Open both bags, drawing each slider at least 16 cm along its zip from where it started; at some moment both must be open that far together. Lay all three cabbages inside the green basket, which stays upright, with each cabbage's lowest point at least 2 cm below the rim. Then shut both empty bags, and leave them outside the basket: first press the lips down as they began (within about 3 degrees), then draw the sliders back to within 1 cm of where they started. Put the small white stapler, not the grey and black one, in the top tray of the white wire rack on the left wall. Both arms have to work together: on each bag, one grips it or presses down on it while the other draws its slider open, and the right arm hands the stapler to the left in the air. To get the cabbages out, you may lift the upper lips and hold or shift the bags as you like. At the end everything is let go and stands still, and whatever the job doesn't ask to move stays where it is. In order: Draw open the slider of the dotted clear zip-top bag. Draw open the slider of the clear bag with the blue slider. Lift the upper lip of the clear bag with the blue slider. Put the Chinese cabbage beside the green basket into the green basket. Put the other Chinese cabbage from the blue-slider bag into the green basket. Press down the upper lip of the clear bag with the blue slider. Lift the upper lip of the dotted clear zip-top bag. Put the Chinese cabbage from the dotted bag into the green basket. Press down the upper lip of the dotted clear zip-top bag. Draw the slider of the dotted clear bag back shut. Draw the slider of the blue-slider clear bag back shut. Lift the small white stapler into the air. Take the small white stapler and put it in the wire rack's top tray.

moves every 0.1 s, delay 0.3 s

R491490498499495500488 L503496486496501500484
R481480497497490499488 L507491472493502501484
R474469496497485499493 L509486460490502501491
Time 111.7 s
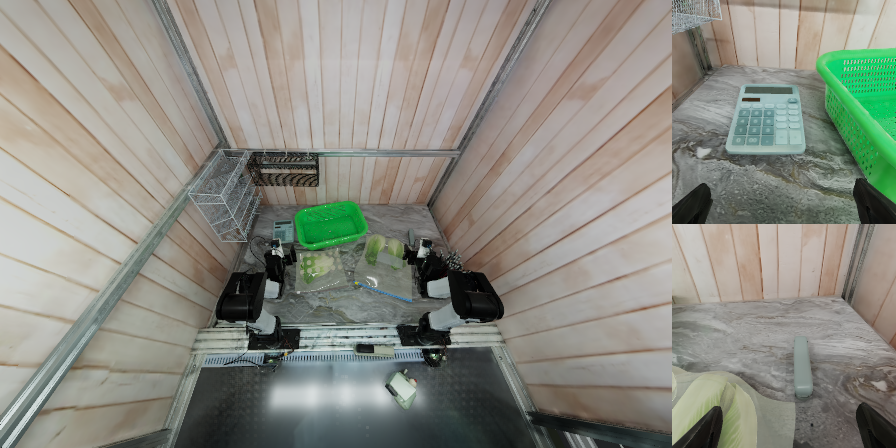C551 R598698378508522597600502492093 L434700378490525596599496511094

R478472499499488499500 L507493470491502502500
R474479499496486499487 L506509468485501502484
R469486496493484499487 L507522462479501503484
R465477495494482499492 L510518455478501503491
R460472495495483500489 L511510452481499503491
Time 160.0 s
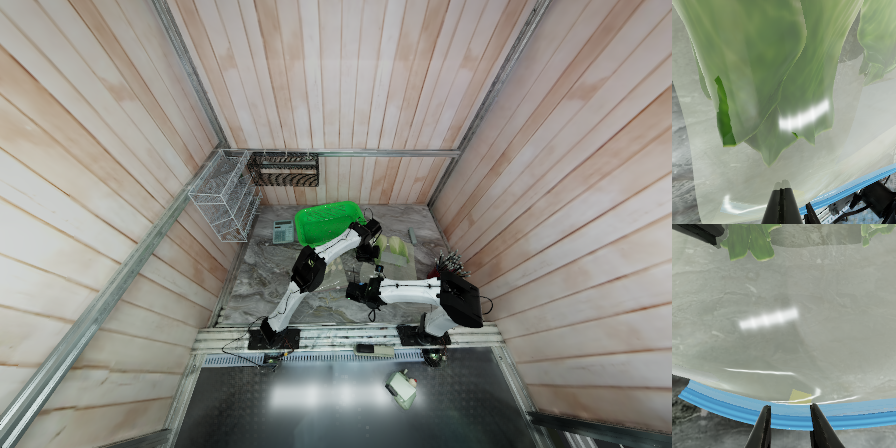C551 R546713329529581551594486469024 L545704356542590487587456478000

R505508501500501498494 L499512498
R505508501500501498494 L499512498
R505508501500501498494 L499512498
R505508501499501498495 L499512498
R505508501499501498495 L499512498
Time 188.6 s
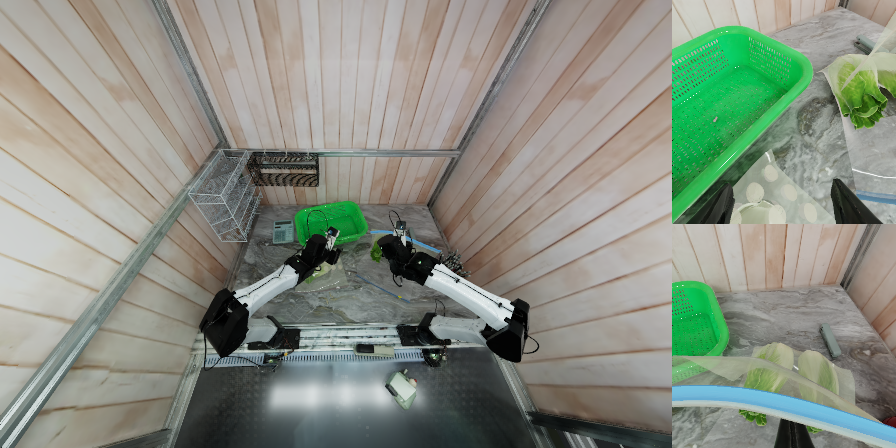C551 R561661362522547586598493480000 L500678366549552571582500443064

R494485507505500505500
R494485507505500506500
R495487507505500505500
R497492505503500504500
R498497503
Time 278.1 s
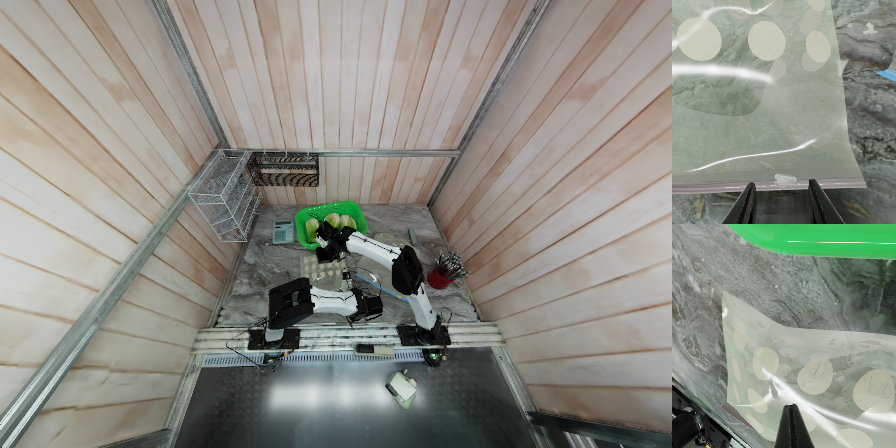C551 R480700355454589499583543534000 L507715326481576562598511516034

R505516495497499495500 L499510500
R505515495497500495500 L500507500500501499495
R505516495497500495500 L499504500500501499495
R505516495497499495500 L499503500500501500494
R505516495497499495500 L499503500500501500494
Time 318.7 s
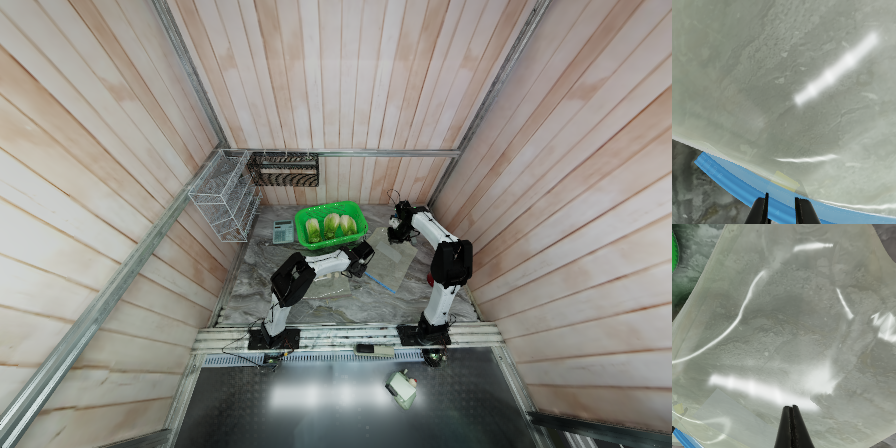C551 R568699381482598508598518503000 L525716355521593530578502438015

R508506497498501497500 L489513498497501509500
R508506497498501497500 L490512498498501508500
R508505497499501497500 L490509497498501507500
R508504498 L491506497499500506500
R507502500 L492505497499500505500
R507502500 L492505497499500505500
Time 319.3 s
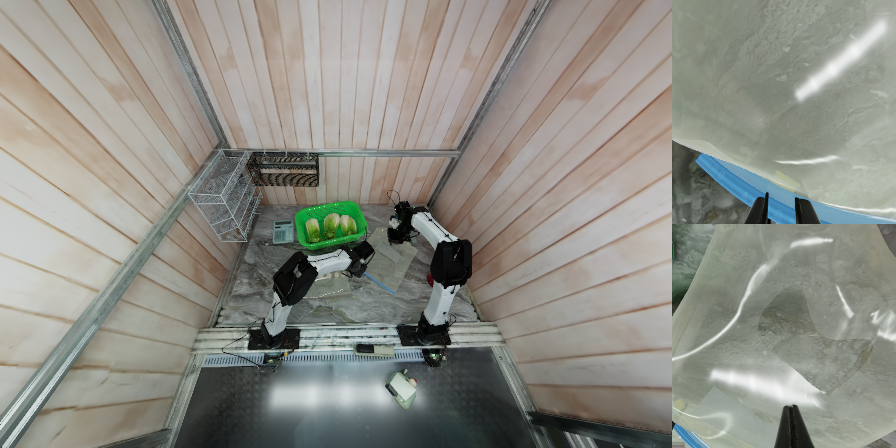C551 R569700381482598506598517503000 L525718356518594528578504437015

R507502500 L492505497499500504500
R507502500 L494504497499500503500
R507502500 L495504497
R507502500 L495504496
R507502500 L495504496
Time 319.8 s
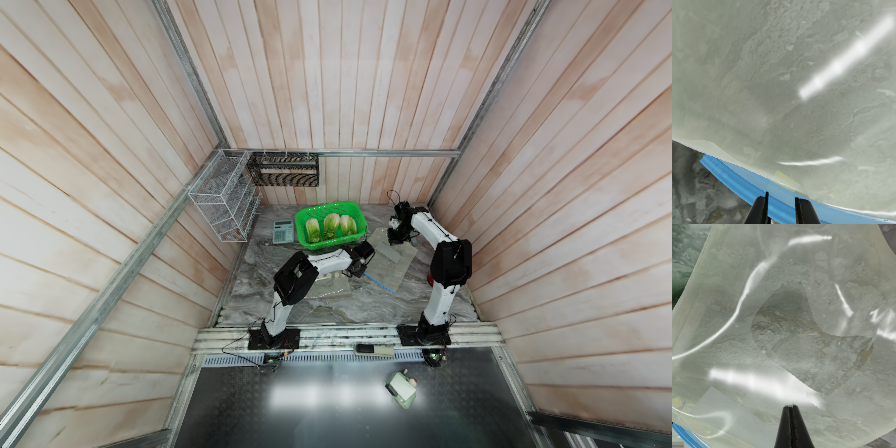C551 R569700381482598506598517503000 L524718356517594529577505437015

R507502500 L496503496
R507502500 L496503496
R507502500 L496503496
R507502500 L496503496
R507502500 L496503496
R507502500 L497503496
R507502500 L497503496
R507502500 L497503496
R507502500 L497503496
R507502500 L497503497
R507502501 L498503497
R507502501 L498503496
R507502501 L498503496
R507502501 L498502496
R507502500 L498502496
R507502501 L498502496
R507502501 L494503500
R507502501 L490504504
R507502501 L487504507
R507502501 L487504508
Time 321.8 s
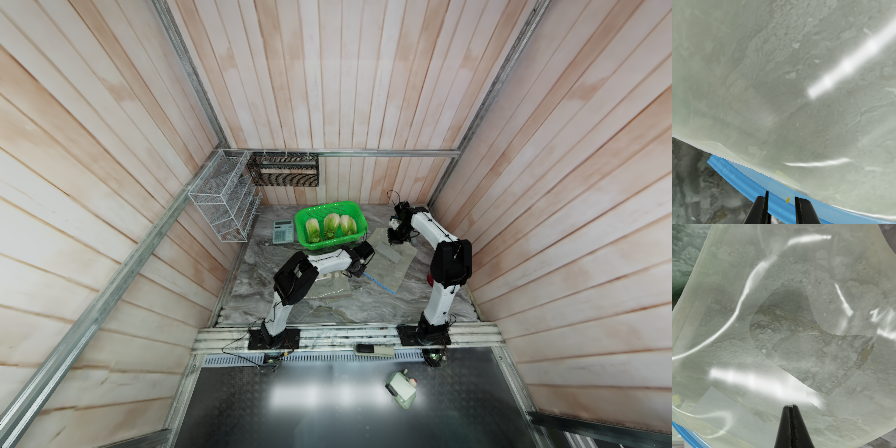C551 R569700380482598506598518503000 L523718356516594529578507437015

R507502501 L488503506
R507502501 L491503504
R507502501 L492502503
R507502501 L493502502
R507502501 L493502503
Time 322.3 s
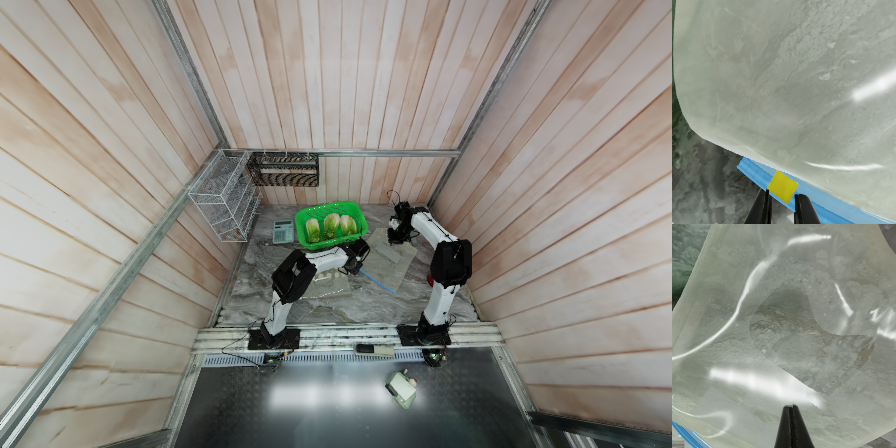C551 R569700380482598506598518503000 L519719361515594530578507438015

R507502501 L494502502
R507502501 L495502501
R507502501 L495502501
R507502501 L495502501
R507502501 L495501501
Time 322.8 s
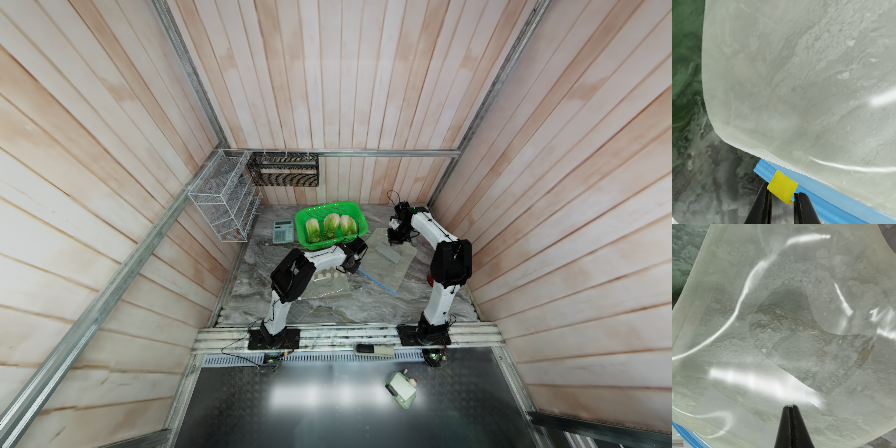C551 R569700380482598506598518503000 L518720362515594529578507437015

R508502501 L495502501
R507502501 L495502501
R507502501 L495501501
R507502501 L495501501
R507502501 L495501501
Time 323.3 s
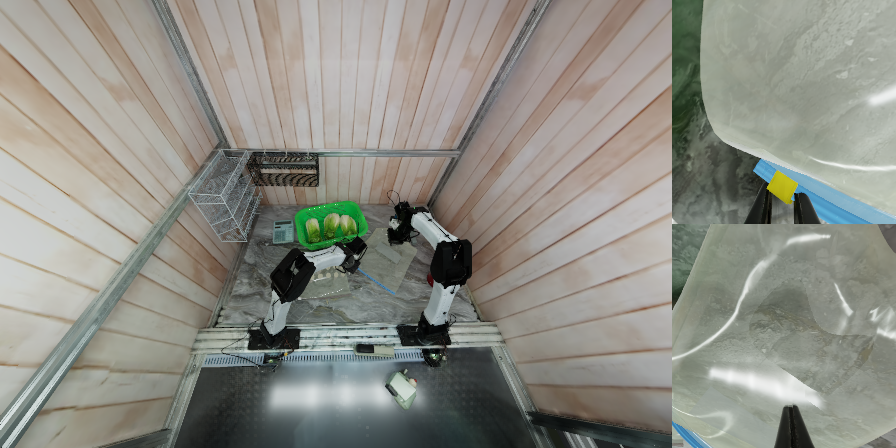C551 R569700380482598506598518503000 L518720362516595528577506437015

R507502501 L495501501
R508502501 L495501501
R507502501 L495501501
R507502501 L495501501
R507502501 L495501501500499502514
R507502501 L495501501500498502512
R507502501 L499499504501499500507
R500500500500500500500 L500500500500500500500
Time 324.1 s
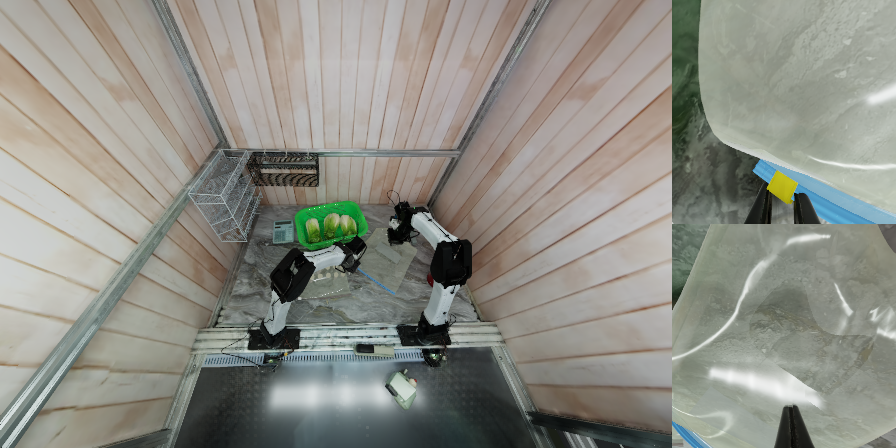C551 R569700380482598506598518503000 L517720361516595527577505436017

L500500500
hold
R502500500 L506500503
R502500500 L510500505502501497500
R502500500 L511500505503501497500
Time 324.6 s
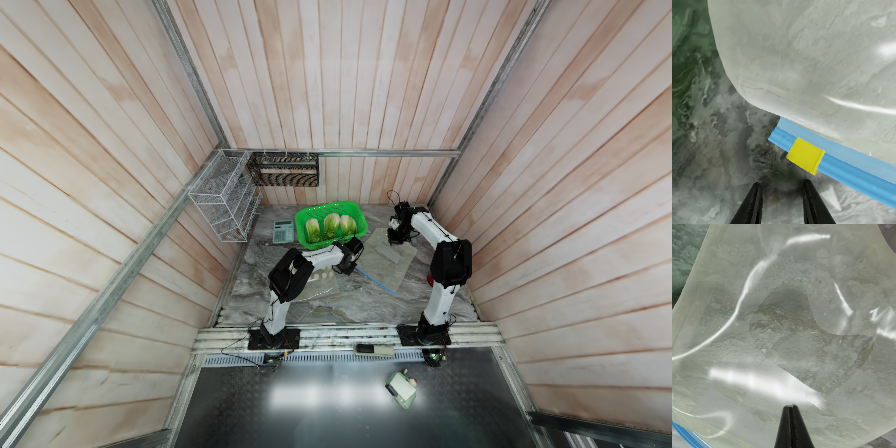C551 R569700380482598506598518503000 L511721358509597522578507437027

R502500500 L511499505503501497500
R502487500500501500540 L511481506503501497533
R502474499500501500540 L512463506503501497533
R503463502501501500536 L514448504502501496518
R504454509505501501513 L518434507503501493500
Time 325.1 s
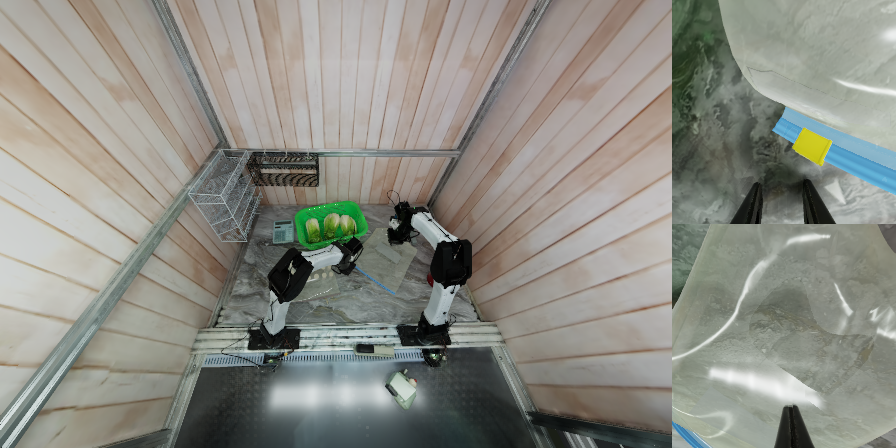C551 R569700380483598505598517503008 L510721358508597522578508438034

R512451524513502501507 L517432507512504490500
R520456533517502500500 L512434503520507489500
R529467540518503498500 L507440499525509488500
R533475545518503497500 L509444503528510488500
R528477543519501497500 L515450510527509487500
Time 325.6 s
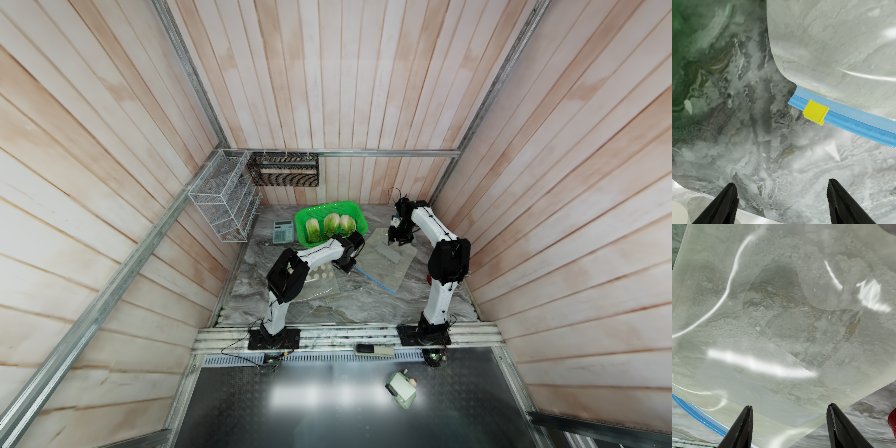C551 R573693378488599498599512501051 L506709357502598521576512437059

R527475545520501497500 L517452514528508486496
R528473549522500497500 L516450514529508486500
R526471550523500497500 L517450512528508486500
R530474550523501496500 L517444512530509485500
R531476550523501495500 L517442512531509484500
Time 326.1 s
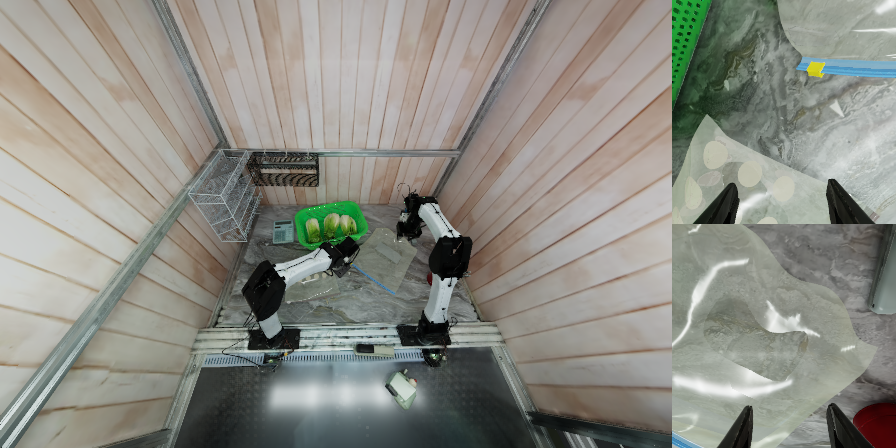C551 R585694387495600502600505497051 L501701351506592539569524431056

R526475548523501496500 L516446512528507484500
R528480548521501498500 L516442511530508484500
R529484547519501500500 L515439510532509484500
R523482543519501501500 L516444509527508484500
R525487541518501501500 L515439509529508483495
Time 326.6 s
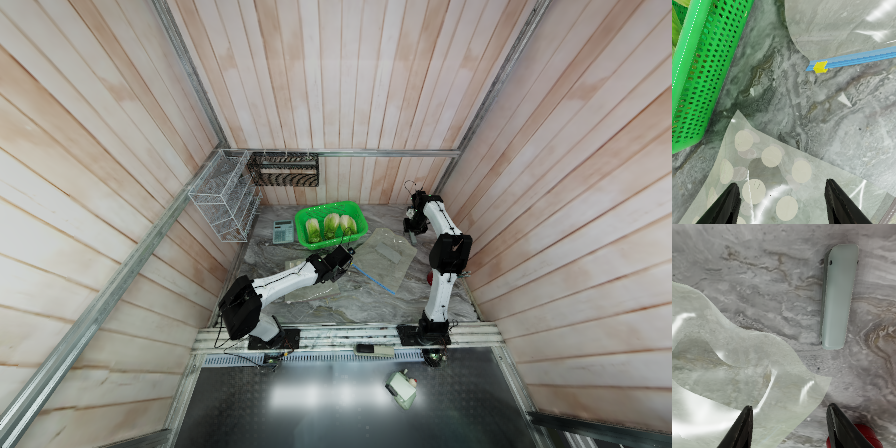C551 R596697394501600507600499495051 L498695349513583555562536431056

R525489541518501501500 L515436509530509483495
R520485540518501501500 L514442507527508484500
R512479537518500501500 L512436507529509483500
R506470532519499500500 L511432507531509482500
R502464531519499500500 L511439506527508483500
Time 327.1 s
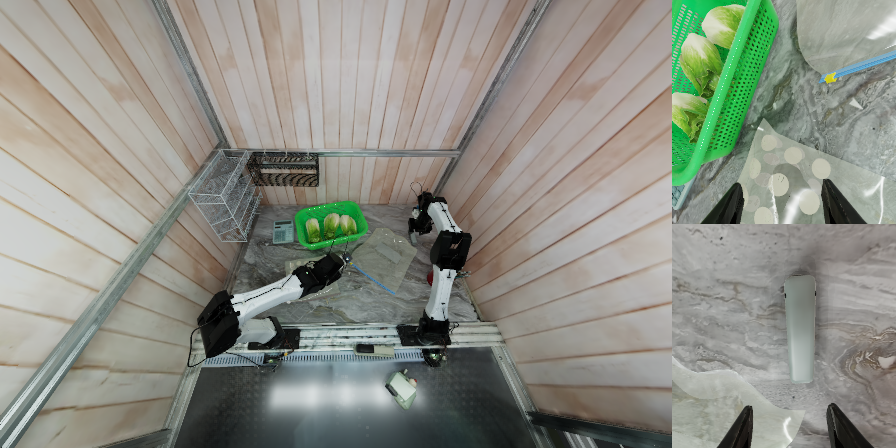C551 R606705400503600508600498491051 L495688348522569569556550433052

R502464530519499500500 L511436506527508483504
R501464529519499501500 L511435506527508483500
R501464529519499501500 L508437504527508483500
R501465526517499500500 L510440504523507483500
R500467521515499500500 L511440505521506483505
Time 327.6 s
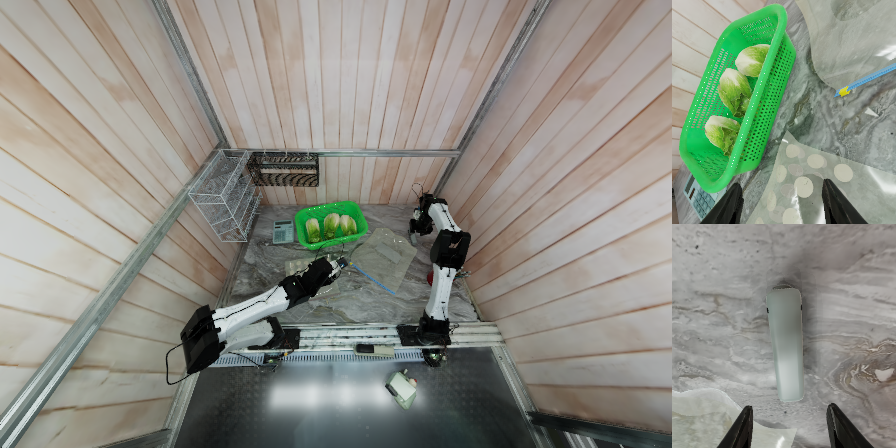C551 R608707402503600508599498490051 L492682347531553579550561439054

R500473514511499501500 L510442505519506483505
R500484507506500501500 L508444503519506483500
R499497503 L508444501519507483500
R500506499 L509444501519507483500
R500508498 L508443501519507483500
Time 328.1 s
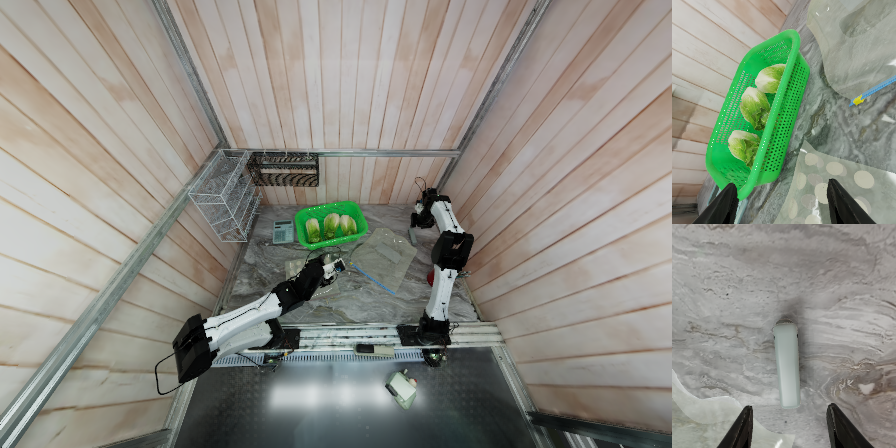C551 R608697409503597524600499491051 L490677347537540584547570446059

R500508498 L509445501517506483500
R500508497 L510446500515506483500
R500508498 L511449500514505483500
R500507498 L510451501512504484500
R500507498 L510453501512504484500
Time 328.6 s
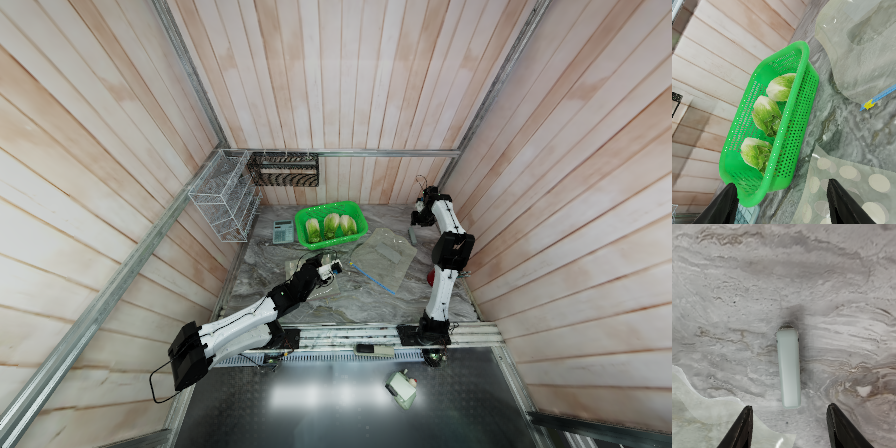C551 R608697409502597525600500491051 L489674347541533585546573450059

R500507498 L509453501511504484500
R500507498 L509455501511503485500
R500506499 L507461502509502487500
R500504499 L506469502507501490500
R500502499 L505477502506501492500
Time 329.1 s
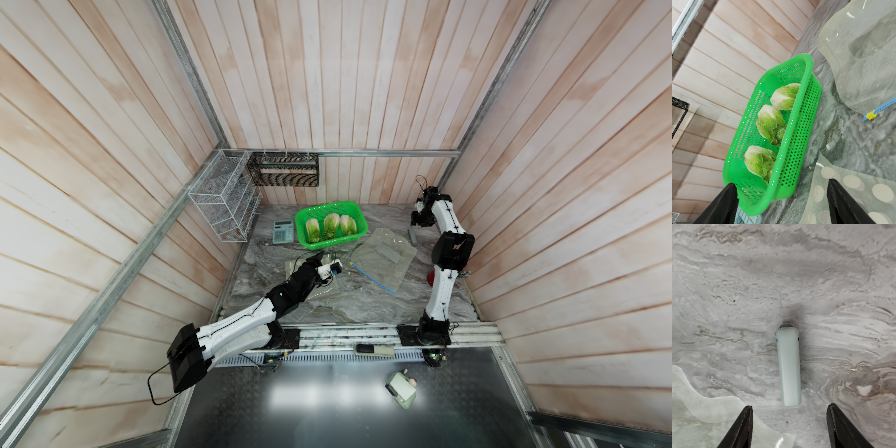C551 R608697409502597525600500491051 L490671346544528585548573451059

L502486501504500495500
L501493500502500497500
hold
hold
L500502500
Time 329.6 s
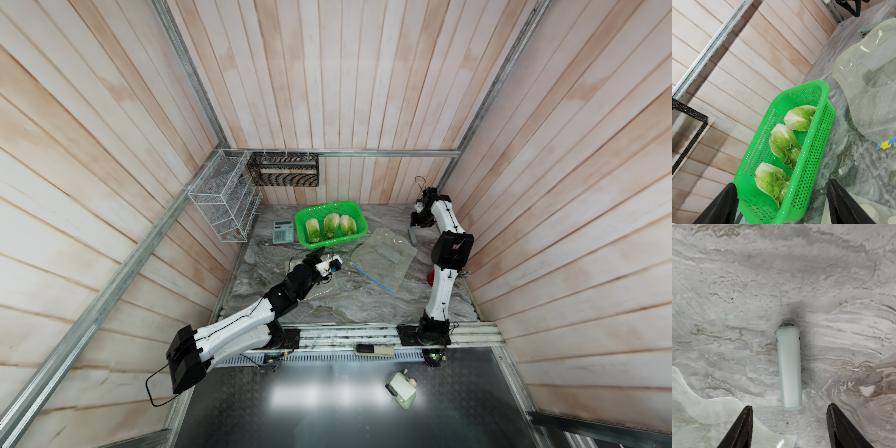C551 R608699409502597523600500491051 L492662347548518586554571455059

L500502500
L500502500
L500503500
L500502500
L500502500
L500502500
L500502500
R502513507499498500500 L500502500
R503526513498497500500 L500502500
R503528515498497500500 L499502500
R503530515498496500500 L500502500
R503523515500496500500 L500502500
R503516516502496499500 L500502500
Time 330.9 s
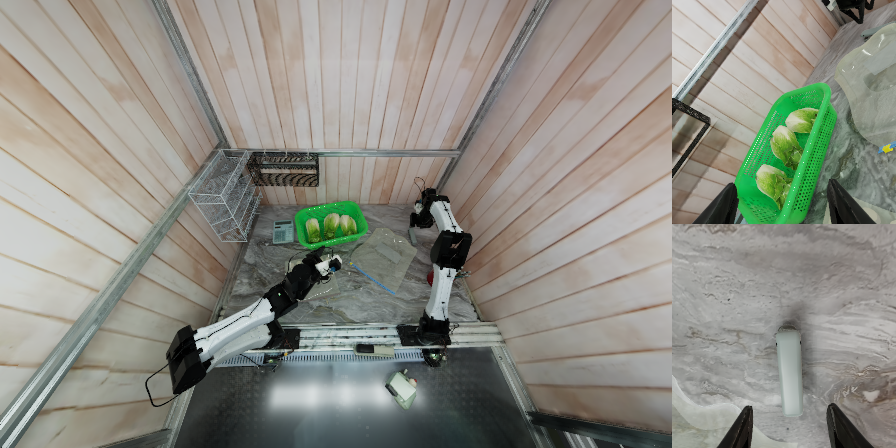C551 R608705410502598519600500492051 L492662347548517586555571456059

R502515513503497499500 L500502500
R502514510502498500500 L500502500
R502513508
R501514505 L500502500
R501513503
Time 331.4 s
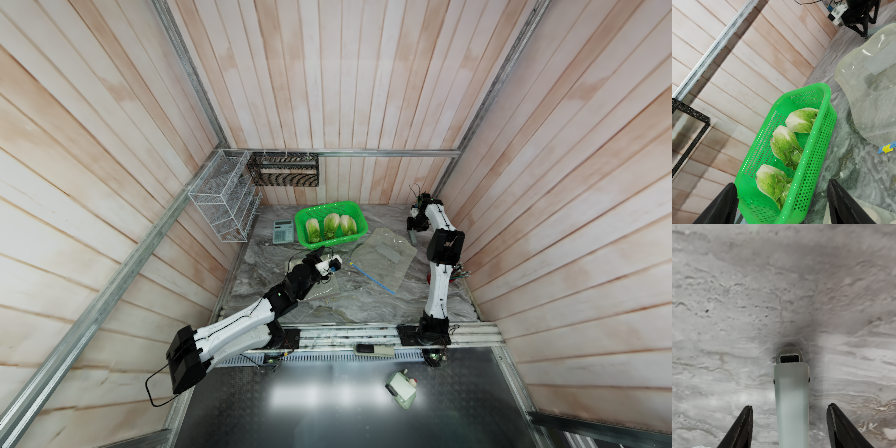C551 R608714413501599517600500493051 L492662347548517586555571456059

R501513503
R501512503
R501513504
R501514503
R501510503500498500494
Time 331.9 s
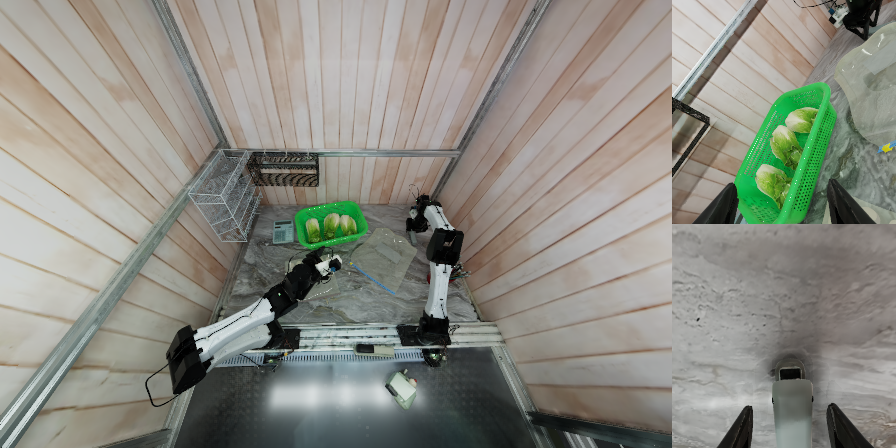C551 R608717414501598518600500493051 L492662347548517586555571456059

R501507502500498500494
R501505502500498500488
R501503502500498500488
R501503503501498500488
R501503503501498500488
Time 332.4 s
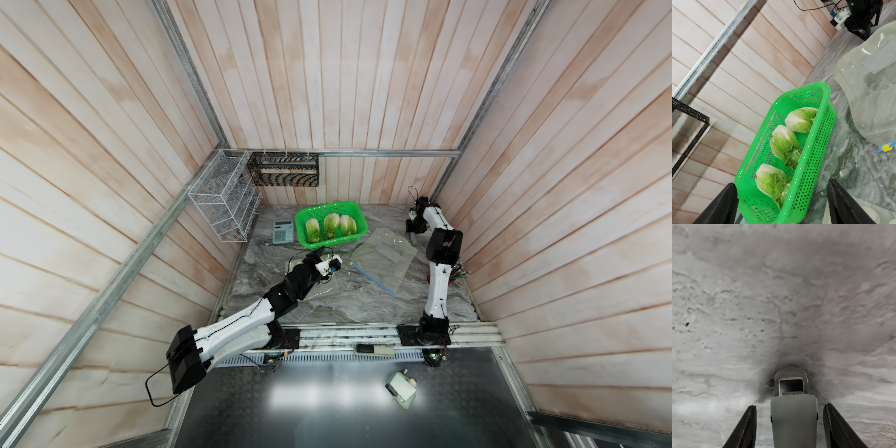C551 R608720414501599517600500494044 L492662347548517586555571456059

R501502503501498500488
R501502502500499500488
R500501501500499500488
R500501501500500500494
R499501500500500500494
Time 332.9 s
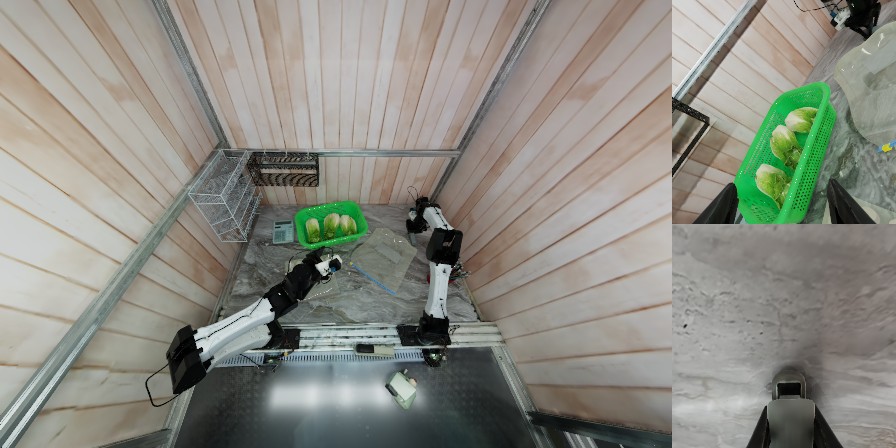C551 R609720414501598518600499495024 L492662347548517586555571456059

R500502500500500500494
R499501500500500500504
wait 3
R499484500
R499467500
R496446498504499500500
R493428495508498500500
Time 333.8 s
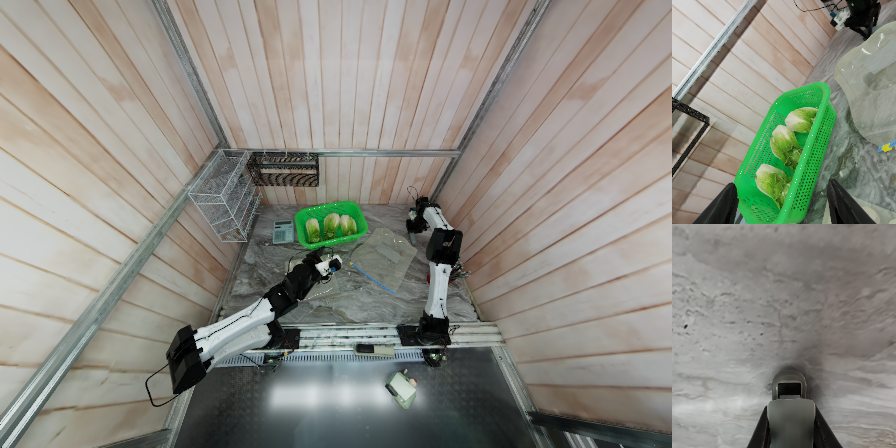C551 R609720414501598517600499495024 L492662347548517586555571456059

R485419488511497500500
R487426491511498500500
R481418491515497500500
R472433489513498501500
R463445484510499502500
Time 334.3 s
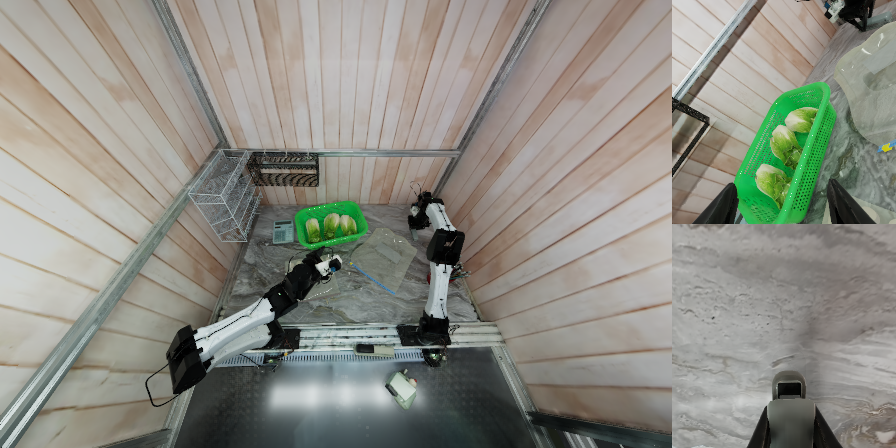C551 R608709414501598520600500496024 L492662347548517586555571456059

R458451484509500503500
R456454486510502504500
R458456485510504504500
R459456484510505505500
R470459489510505504500
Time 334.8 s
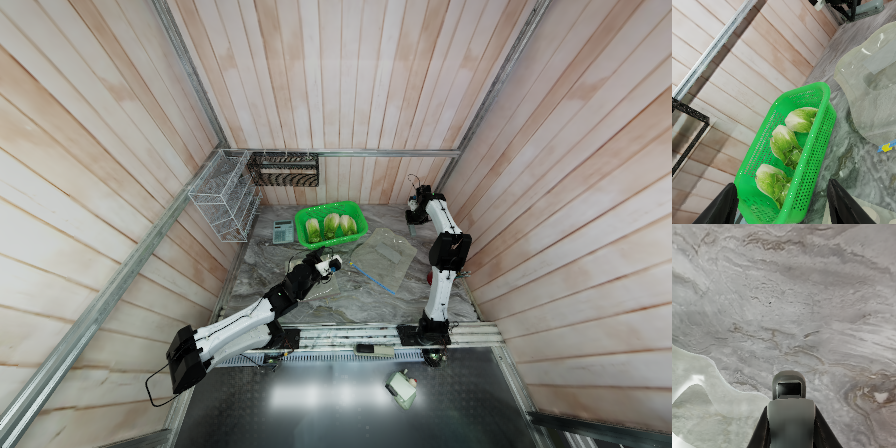C551 R597694410500596528600500500024 L492662347548517586555571456059

R470460489510505503500
R469461487510505503500
R463461484510505504500
R472462487510504503500
R473461488510507505500
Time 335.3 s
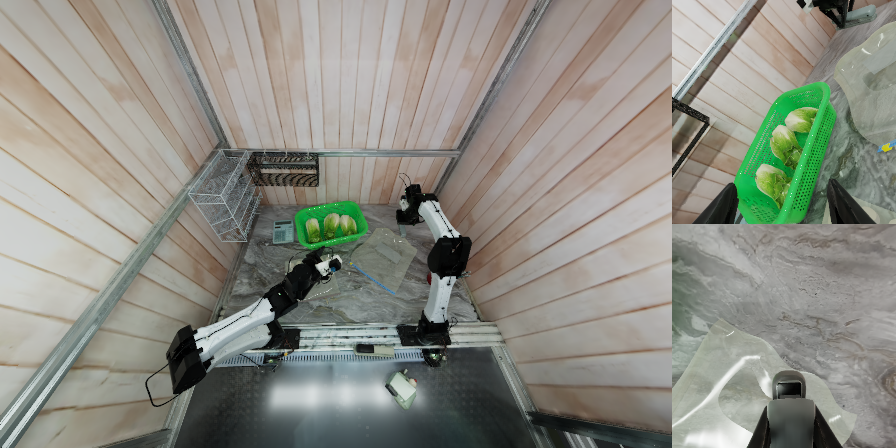C551 R581688404496595532600505499024 L492662347548517586555571456059

R473462487510510507500
R468463483509511509500
R462462480508512512500
R460460480509514515500
R463462481508515517500
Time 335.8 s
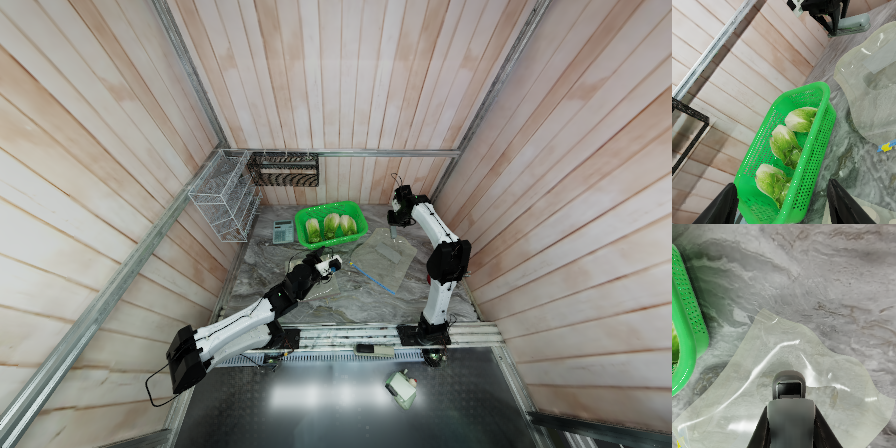C551 R567683399492593535599510495024 L492662347548517586555571456059

R464463480508516518500
R462463481508517519500
R463464482508516519500
R461463482508516520500
R461463482508516521500
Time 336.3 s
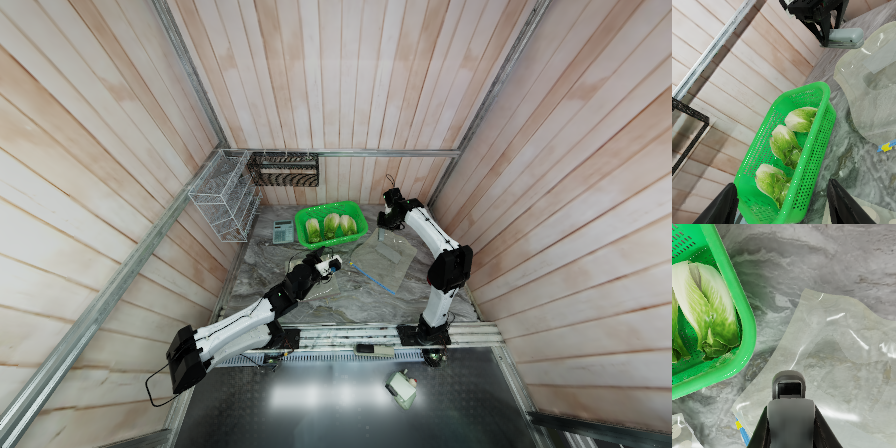C551 R552679391484591538595524482024 L492662347548517586555571456059

R463463483507516520500
R463462483507516521500
R463461484508516521500
R465463483508516521500
R466462484508516520500
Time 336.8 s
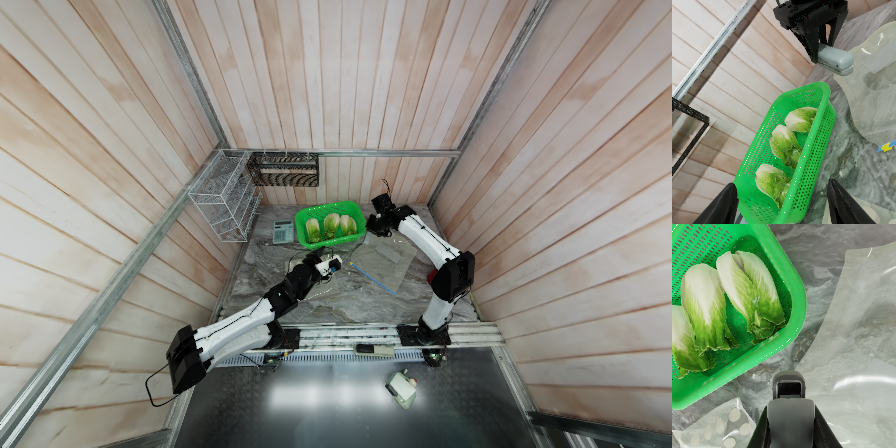C551 R537676385475587542587539470024 L492662347548517586555571456059

R469462487508517520500
R474462490508516518500
R480463492508515517500
R485464495508513514500
R489465496508511512500
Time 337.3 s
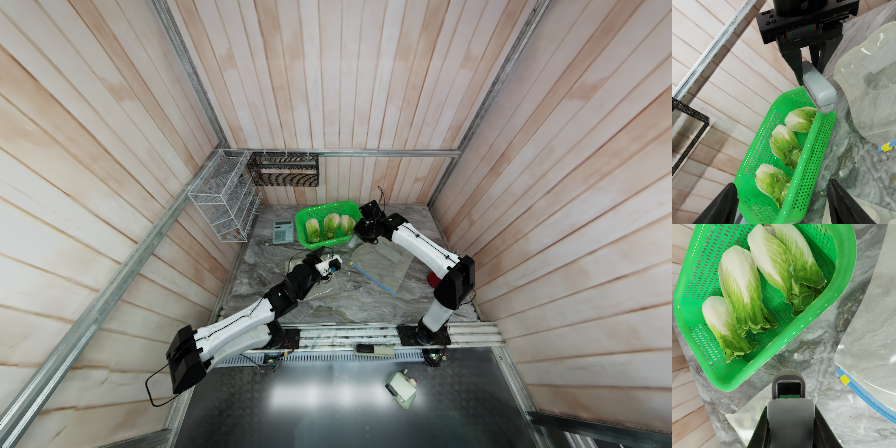C551 R520672376466581547573555458024 L492662347548517586555571456059

R492466497508509511500
R494467497508508510500
R495468498508507509500
R496469497508506509500
R496469497508506508500
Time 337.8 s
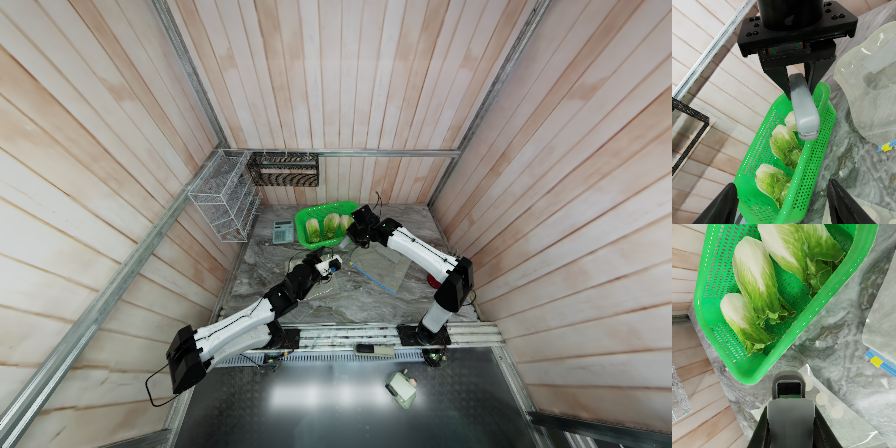C551 R514671374464579550565560453024 L492662347548517586555571456059

R496469497508506508500
R499469498508505508500
R501469500508504507500
R503470501508504506500
R504470501508504506500
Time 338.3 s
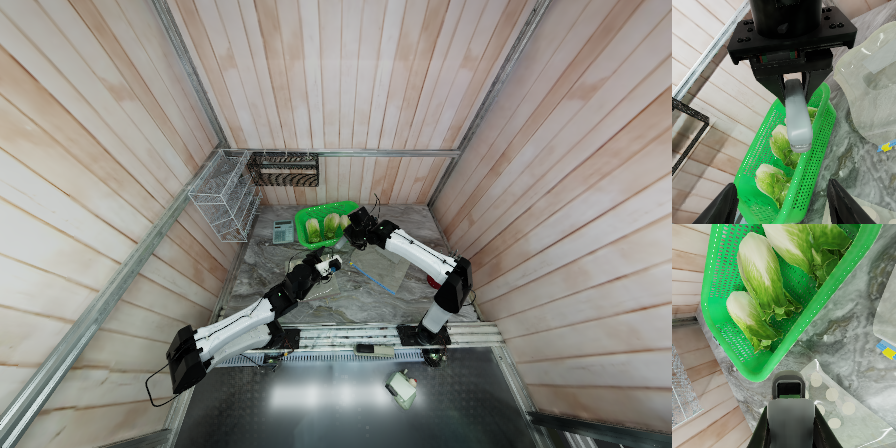C551 R510670372463577552561563451024 L492662347548517586555571456059

R504470500508504506500
R503470500508503506500
R503472500507502506500
R502480500505502504500
R501492501
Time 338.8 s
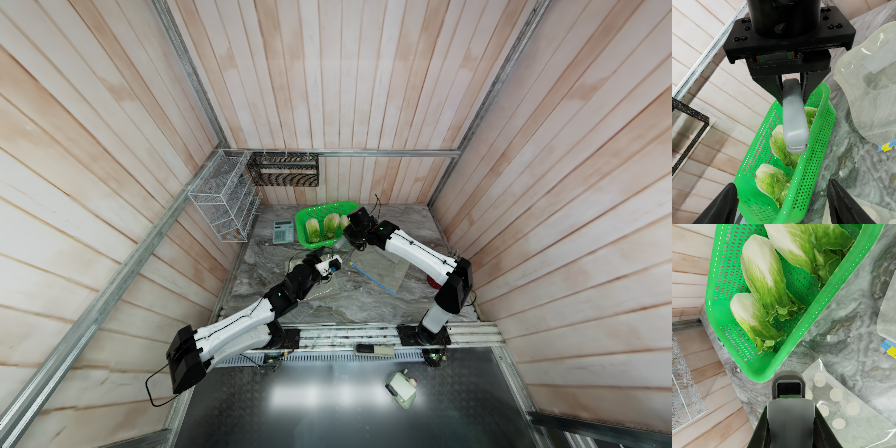C551 R511668372462575555559565452024 L492662347548517586555571456059

hold
R499505500
R499505500
R499504500
R499504500
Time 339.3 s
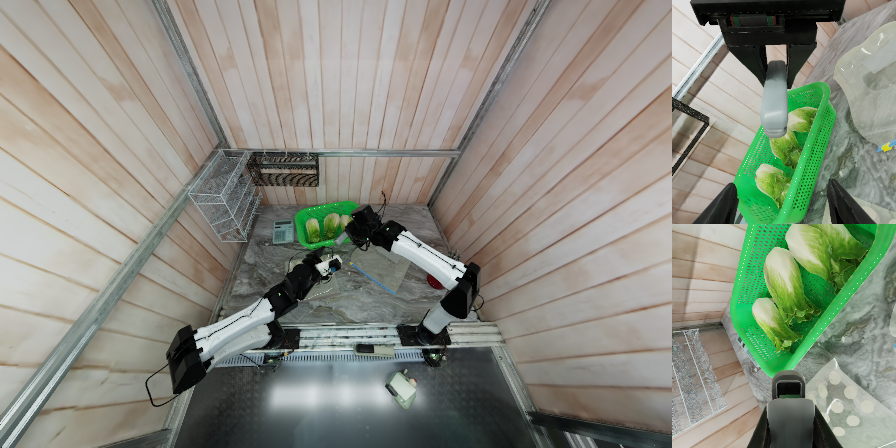C551 R511661373461570559555570454024 L492662347548517586555571456059

R499504500
R499504500
R499504500
R499504500
R499504500
R499503500
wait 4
L509499512501501499500
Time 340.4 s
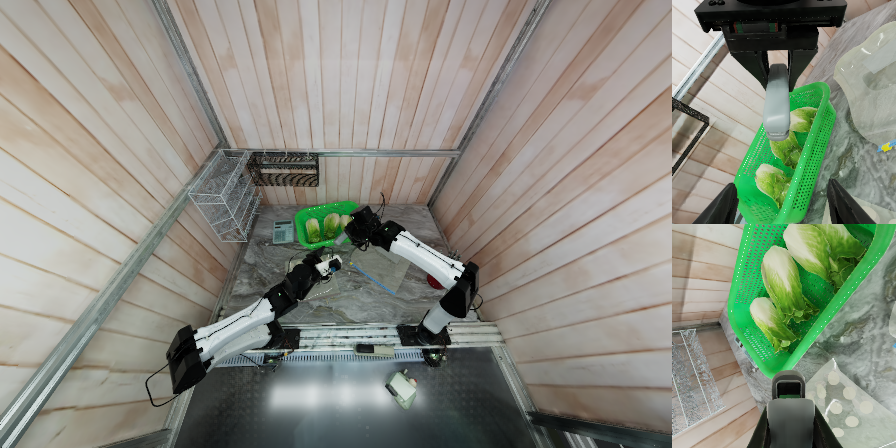C551 R511662373461571559555569454024 L492662347548517586555571456059

L516498522502503499500
L519493525503503497500
L519486524505504496500
L518473519508504493500
L517465517509504492500
L515470516508503493500
L511475513507503495500
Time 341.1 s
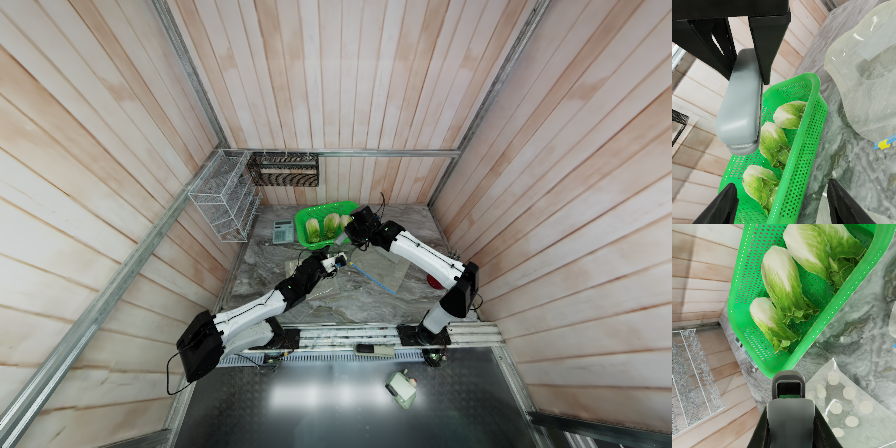C551 R511663373461571559555569454024 L497670354548523585551571452059

L509478511506502496500
L508479510505501496500
L509479510505501496500
L508481511505501497500
L508482511505501497500
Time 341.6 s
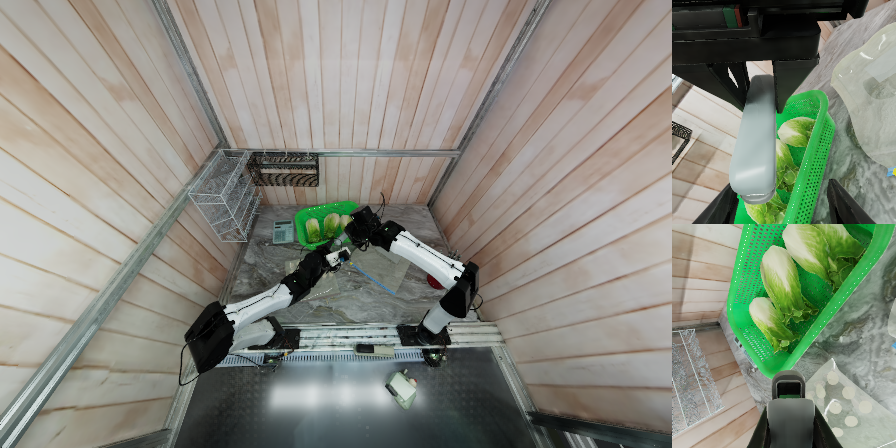C551 R511663373461571559556569454024 L501666358551518584553571453059

L505482509504501497494
L503481507504500497494
L502481505504500497488
L502482505504500497488
L502483504504500497488
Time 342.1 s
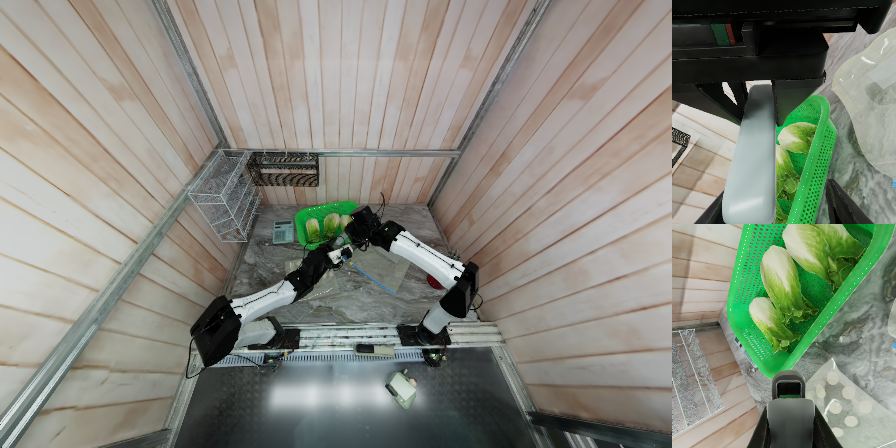C551 R511663373461571559556569454024 L503666361552518584553571453056

R499498501 L502484504504500498488
R499498502 L502486503503500498488
R499498502 L501491502502500499488
R499498501 L500497501501500500488
R499498501 L499500501501500500488
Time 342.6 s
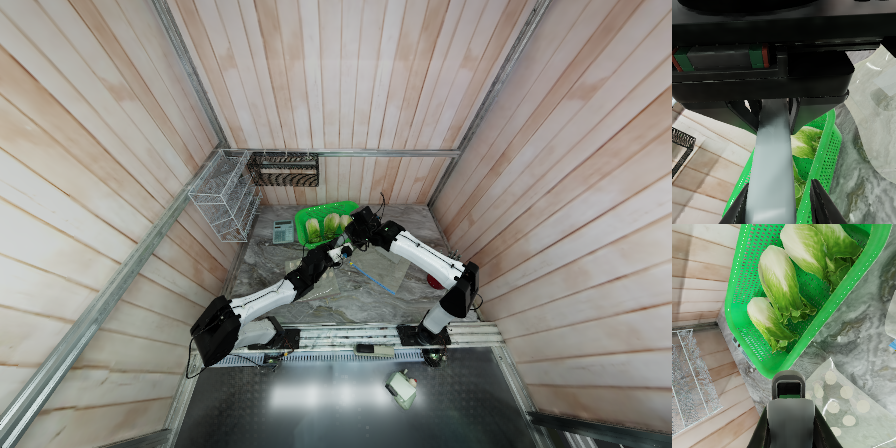C551 R511663372462572558556568453024 L504663361552515584554571454034

L499500501501500500488
L499500501500500500494
L499501500500500500494
L500501500500500500494
L500501500500500500504
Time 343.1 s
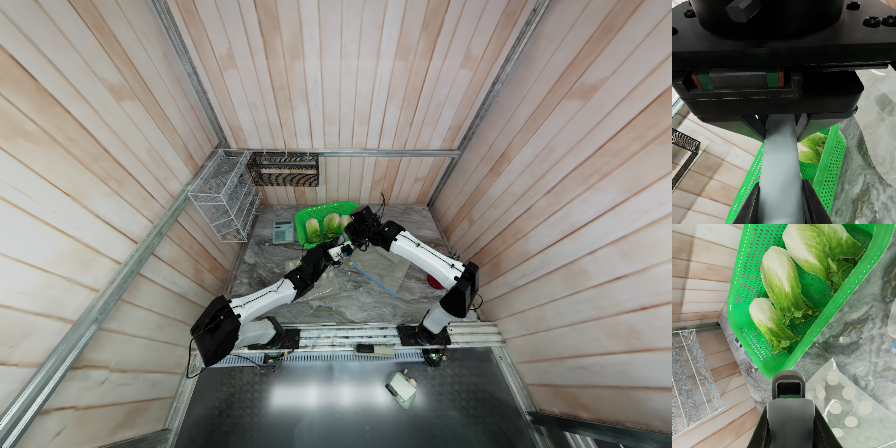C551 R511663373461571559556569454024 L504661362552513584554571455025

hold
hold
R500500500500499500514
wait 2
R502501500499500499491
R503501500500500499494
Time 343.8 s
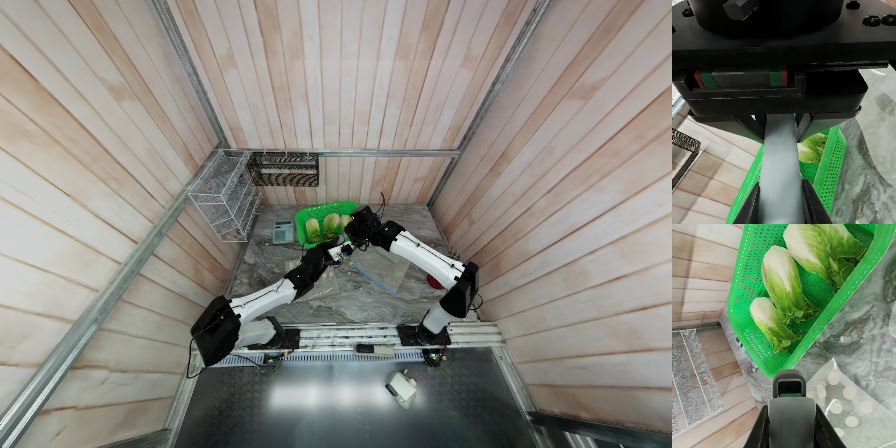C551 R511662373461571559555569454032 L504661362552513584554571455025

R503502500499500499494
R502502500
R502502499
R501502499
R501502499
